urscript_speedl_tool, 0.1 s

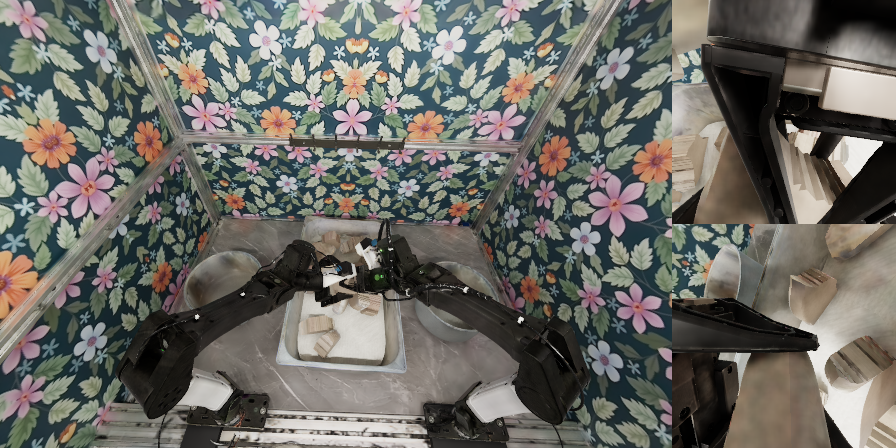R 44 657 395, -75 61 24, 66 69 31, 37. L 37 664 405, 83 49 27, 14 28 -95, 82. Camera 865, 1 72 69, 100 -1 0

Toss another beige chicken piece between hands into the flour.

speedl(in_tool([0.000, 0.000, 0.000, 0.00, 0.00, 0.00]), a=5) # right
rq_move(155) # right
speedl(in_tool([0.004, -0.005, 0.001, 0.03, 0.01, 0.02]), a=5) # left
rq_move(33) # left
